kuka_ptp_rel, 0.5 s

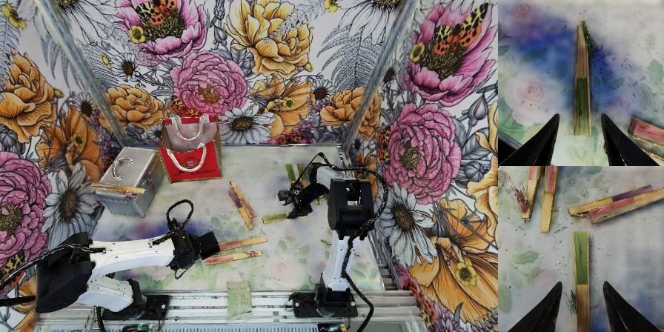R joints -3 115 76 -62 -37 -107, 329 -220 54, -11 60 -79, 98 18 0, 58. L joints -60 82 41 -51 -30 -91, 169 167 53, 43 25 -87, 50 -87 -1, 59. Camera -134 -59 878, 65 -1 -76, -1 -100 0

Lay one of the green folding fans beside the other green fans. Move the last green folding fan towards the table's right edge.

R: PTP_REL {A1 3.43, A2 0.61, A3 -3.25, A4 5.93, A5 -0.44, A6 3.43}
R: GRIP(58.5)
L: PTP_REL {A1 3.71, A2 1.70, A3 -2.41, A4 6.25, A5 0.03, A6 4.19}
L: GRIP(59.0)
